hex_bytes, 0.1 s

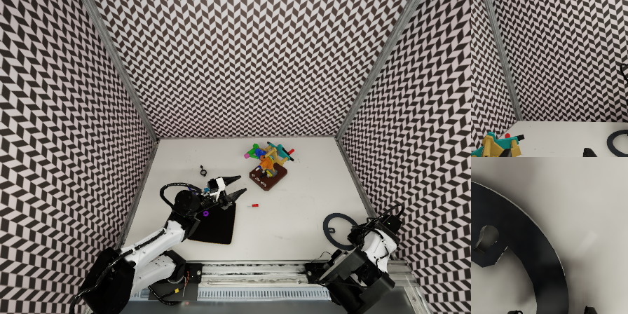R 492 858 219, 20 97 15, 58 0 -82, 39. L 6 570 340, 91 -25 33, 38 20 -90, 45. Camera 881, -1 78 63, 100 2 0

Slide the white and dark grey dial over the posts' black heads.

7F58028137FF7F380094080080080080080080081B
